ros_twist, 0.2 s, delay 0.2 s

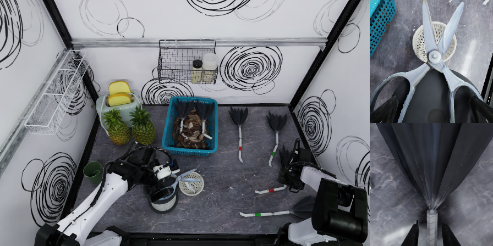R 269 -403 19, 29 -14 -95, -42 -91 1, 32. L 211 141 147, 18 -50 -85, -94 -33 0, 93. Camera -123 60 929, 63 0 -78, -1 -100 0

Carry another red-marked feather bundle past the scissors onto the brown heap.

right_twist: {linear: {x: -0.002, y: -0.002, z: 0.000}, angular: {x: 0.00, y: 0.00, z: 0.00}}
right_gripper: {position: 0.032}
left_twist: {linear: {x: 0.000, y: 0.000, z: 0.000}, angular: {x: 0.00, y: 0.00, z: 0.00}}
left_gripper: {position: 0.094}
